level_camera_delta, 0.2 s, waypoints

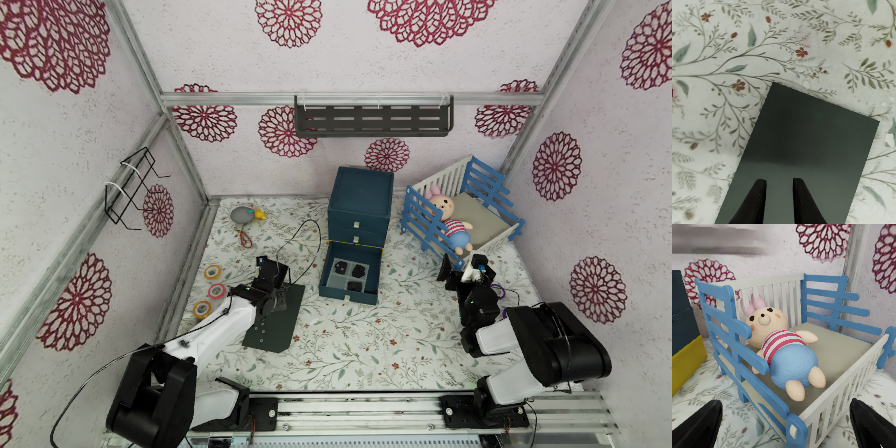R 368 739 478, 14 4 99, 99 1 -14, 94. L -195 812 394, -14 86 49, 98 5 19, 19. Camera 882, 0 77 64, 100 0 0

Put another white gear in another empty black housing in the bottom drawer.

R500500500500500500500 L492505477510532495501
